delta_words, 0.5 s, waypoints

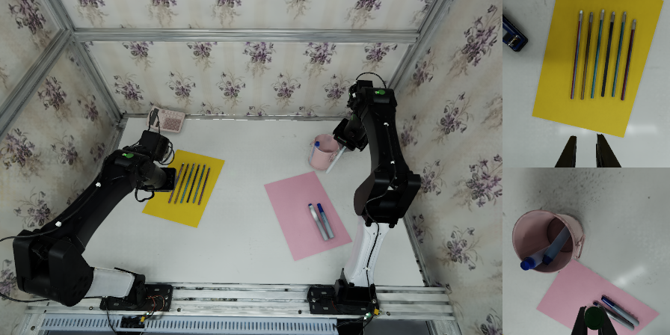R 309 675 544, 4 98 17, 77 8 -64, 8. L -261 714 427, 1 93 36, 100 0 -2, 15. Camera 868, 0 82 57, 100 -1 0

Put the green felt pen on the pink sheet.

R left 95 down 65 near 110 tipnear 23 ccw 39 tipleft 3 close 4 L right 0 tipaway 0 open 1
